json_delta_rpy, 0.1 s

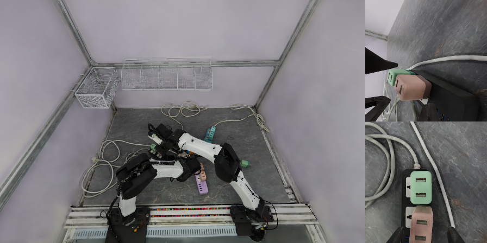R 333 165 100, 28 42 -86, 83 -56 -1, 47. L 286 116 71, 77 44 -46, -15 -57 -80, 0. Camera -109 41 884, 63 -1 -77, -2 -100 0

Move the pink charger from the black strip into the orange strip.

{"right": {"position": {"x": -0.6, "y": 1.3, "z": -4.1}}, "left": {"position": {"x": 1.9, "y": 0.7, "z": -4.6}}}
